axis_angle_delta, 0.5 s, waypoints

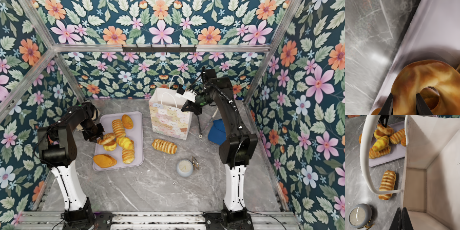R 432 -114 270, 12 69 -71, 98 -19 -2, 2. L 393 354 47, -4 -8 -100, 53 -84 5, 27. Camera -105 -61 893, 63 0 -78, 0 -100 0

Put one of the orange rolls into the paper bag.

right position: 0.1 -0.1 -0.2; rotation: -0.76 0.15 -0.64 0.7; gripper: 0.0
left position: -0.2 -0.5 5.4; rotation: -0.39 -0.47 -0.79 6.7; gripper: 0.0
